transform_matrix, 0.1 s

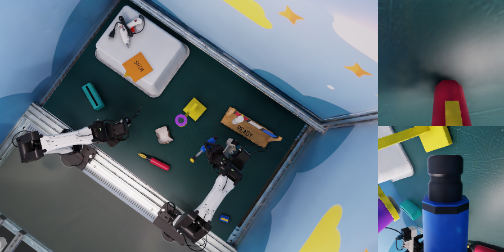R 363 -206 151, 15 75 -64, -43 -54 -73, 26. L 151 178 54, 0 0 -100, -24 -97 0, 49. Camera 313 -144 1471, 6 4 -100, 58 -81 0
right matrix: 0.892 -0.426 0.152 0.363 -0.385 -0.536 0.751 -0.206 -0.238 -0.729 -0.642 0.151; gripper: 0.026
left matrix: 0.972 -0.236 0.000 0.151 -0.236 -0.972 -0.003 0.178 0.000 0.003 -1.000 0.054; gripper: 0.049

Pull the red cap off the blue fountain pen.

right matrix: 0.892 -0.427 0.152 0.370 -0.384 -0.534 0.753 -0.177 -0.241 -0.730 -0.640 0.145; gripper: 0.000
left matrix: 0.971 -0.238 0.003 0.150 -0.238 -0.971 -0.006 0.178 0.005 0.005 -1.000 0.074; gripper: 0.050
